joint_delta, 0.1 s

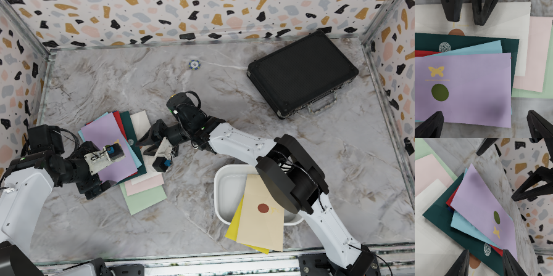R joints 44 143 104 0 -48 -92, 345 205 55, -16 90 -41, 41 44 80, 34. L joints 13 84 49 -42 25 78, 283 302 70, 27 -35 -90, -91 -41 -12, 85. Camera 51 38 828, 38 -2 -93, -5 -100 0

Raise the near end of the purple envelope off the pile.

R506510516479490508501 L500500500500500500501
